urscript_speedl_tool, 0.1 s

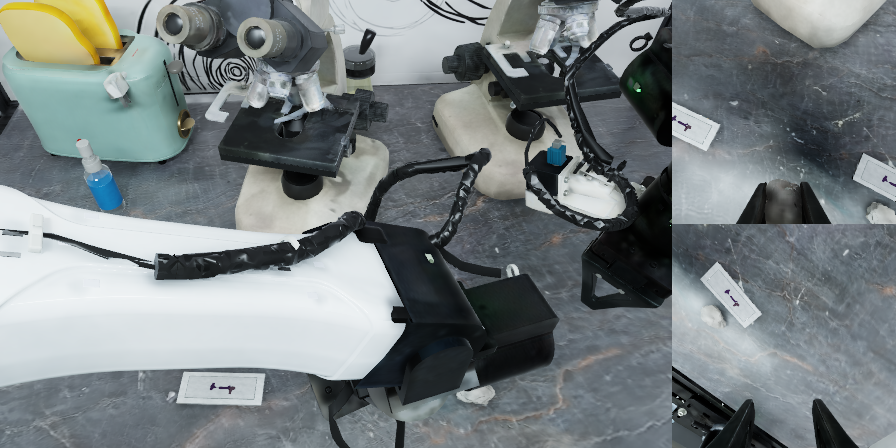R 247 410 286, -12 99 10, 68 1 74, 45. L 5 463 244, -18 83 52, 92 -4 40, 22. Camera 553, -1 75 66, 100 2 0

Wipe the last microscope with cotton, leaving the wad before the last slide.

speedl(in_tool([0.000, 0.000, 0.000, 0.00, 0.00, 0.00]), a=5) # right
rq_move(132) # right
speedl(in_tool([0.036, 0.005, -0.008, -0.26, 0.56, 0.43]), a=5) # left
rq_move(214) # left
